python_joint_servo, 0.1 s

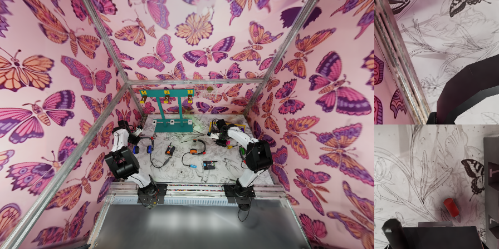R joints 16 102 75 -53 5 -55, 352 -216 78, 19 -2 -98, 93 -33 18, 64. L joints 29 96 79 -60 3 49, 314 469 131, 24 6 -97, -32 -94 -14, 7. Camera -107 35 872, 63 3 -78, 2 -100 -2
right.servo_j([0.283, 1.787, 1.314, -0.929, 0.084, -0.959])
right.gripper.move(0.064)
left.servo_j([0.507, 1.671, 1.381, -1.048, 0.055, 0.856])
left.gripper.move(0.007)

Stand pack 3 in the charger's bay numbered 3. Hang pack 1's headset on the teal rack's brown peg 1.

right.servo_j([0.224, 1.704, 1.266, -0.751, 0.070, -0.799])
right.gripper.move(0.049)
left.servo_j([0.503, 1.556, 1.369, -0.944, 0.123, 0.783])
left.gripper.move(0.000)
